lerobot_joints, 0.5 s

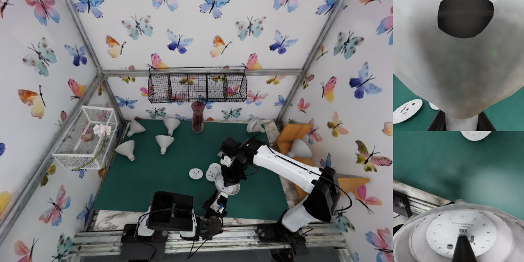R joints 45 92 78 -73 -20 36, 166 -57 167, -20 29 -94, 13 -94 -32, 0. L joints -92 114 27 74 -68 1, 149 -35 107, 91 -41 -7, -41 -89 -22, 33. Camera -149 81 885, 66 0 -75, 0 -100 1
{"right_j1.pos": 45.3, "right_j2.pos": 91.8, "right_j3.pos": 78.0, "right_j4.pos": -73.1, "right_j5.pos": -19.8, "right_j6.pos": 35.8, "right_grip.pos": 0, "left_j1.pos": -91.6, "left_j2.pos": 113.6, "left_j3.pos": 26.9, "left_j4.pos": 74.0, "left_j5.pos": -67.9, "left_j6.pos": 1.0, "left_grip.pos": 36}

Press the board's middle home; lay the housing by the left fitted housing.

{"right_j1.pos": 45.2, "right_j2.pos": 92.7, "right_j3.pos": 78.6, "right_j4.pos": -72.9, "right_j5.pos": -20.1, "right_j6.pos": 35.8, "right_grip.pos": 0, "left_j1.pos": -91.7, "left_j2.pos": 114.2, "left_j3.pos": 26.7, "left_j4.pos": 76.5, "left_j5.pos": -68.0, "left_j6.pos": 1.3, "left_grip.pos": 0}
